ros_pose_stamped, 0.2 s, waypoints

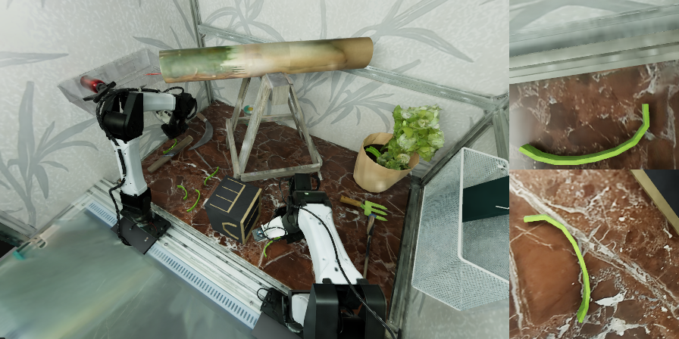R 176 -162 108, 2 27 -96, 62 75 23, 18. L 347 478 74, -5 51 -86, 98 -12 -13, 22. Camera -117 -236 782, 54 32 -78, 51 -86 0
right_pose: {position: {x: 0.1765, y: -0.1618, z: 0.1079}, orientation: {x: -0.325, y: -0.936, z: -0.133, w: 0.034}}
right_gripper: {position: 0.0184}
left_pose: {position: {x: 0.3471, y: 0.4783, z: 0.0740}, orientation: {x: -0.734, y: -0.624, z: -0.153, w: 0.219}}
left_gripper: {position: 0.0216}

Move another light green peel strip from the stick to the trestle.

right_pose: {position: {x: 0.1674, y: -0.1653, z: 0.1017}, orientation: {x: -0.328, y: -0.936, z: -0.113, w: 0.056}}
right_gripper: {position: 0.0193}
left_pose: {position: {x: 0.3471, y: 0.4783, z: 0.0740}, orientation: {x: -0.734, y: -0.625, z: -0.154, w: 0.218}}
left_gripper: {position: 0.0221}
